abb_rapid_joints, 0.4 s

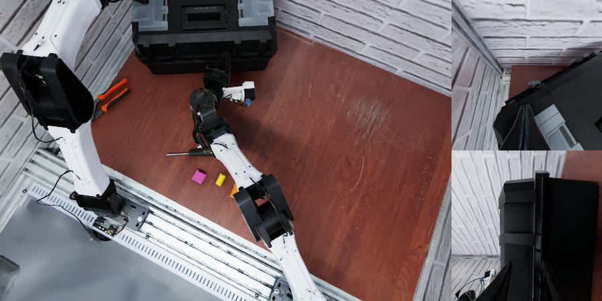R joints 55 161 128 36 47 89, 507 188 122, 99 11 1, 1 1 -100, 44. L joints 19 127 120 -35 15 12, 589 461 195, 75 -1 -66, 0 -100 1, 0. Camera 143 3 754, 20 10 -97, 44 -90 -1
T_ROB_R: MoveAbsJ [54.8,161.3,127.5,35.8,47.5,89.4], vmax, fine, tool0;
T_ROB_R: g_MoveTo 43.8;
T_ROB_L: MoveAbsJ [18.6,127.3,120.1,-35.2,14.8,12.5], vmax, fine, tool0;
T_ROB_L: g_MoveTo 0.0;

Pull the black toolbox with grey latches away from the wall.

T_ROB_R: MoveAbsJ [53.3,163.8,131.6,31.8,45.0,89.3], vmax, fine, tool0;
T_ROB_R: g_MoveTo 44.4;
T_ROB_L: MoveAbsJ [18.2,127.9,118.0,-32.2,14.5,12.1], vmax, fine, tool0;
